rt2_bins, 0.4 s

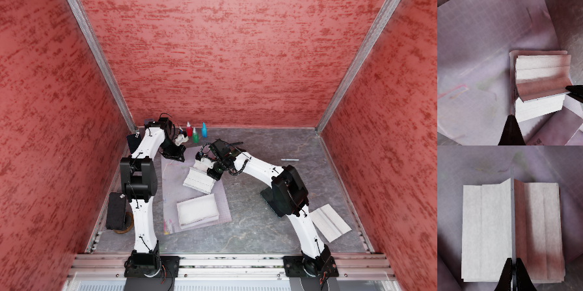R 383 95 60, 17 47 -87, 92 -39 -3, 3. L 439 228 97, 4 -39 -92, -36 -86 35, 0. Camera -118 62 891, 63 -1 -77, 0 -100 1

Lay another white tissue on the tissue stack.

0 128 128 128 128 128 128 255 128 128 128 128 128 128 255
